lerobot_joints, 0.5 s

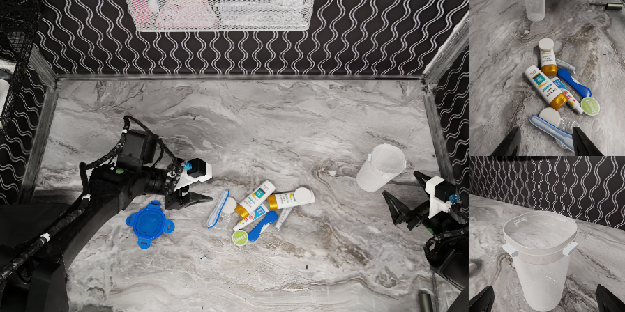R joints -39 103 34 46 -69 -22, 368 -401 109, 84 51 -15, 52 -85 -1, 92. L joints -16 103 70 -27 53 54, 350 61 130, 5 -84 -54, -100 -8 2, 49. Camera 79 -23 911, 41 2 -91, 1 -100 -2
{"right_j1.pos": -39.1, "right_j2.pos": 102.7, "right_j3.pos": 33.8, "right_j4.pos": 45.6, "right_j5.pos": -68.8, "right_j6.pos": -21.5, "right_grip.pos": 99, "left_j1.pos": -16.3, "left_j2.pos": 103.5, "left_j3.pos": 69.7, "left_j4.pos": -27.3, "left_j5.pos": 52.7, "left_j6.pos": 54.3, "left_grip.pos": 53}

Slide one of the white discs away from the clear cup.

{"right_j1.pos": -43.0, "right_j2.pos": 97.0, "right_j3.pos": 33.8, "right_j4.pos": 33.8, "right_j5.pos": -72.7, "right_j6.pos": -28.0, "right_grip.pos": 100, "left_j1.pos": -16.3, "left_j2.pos": 103.5, "left_j3.pos": 69.7, "left_j4.pos": -27.3, "left_j5.pos": 52.7, "left_j6.pos": 54.3, "left_grip.pos": 53}
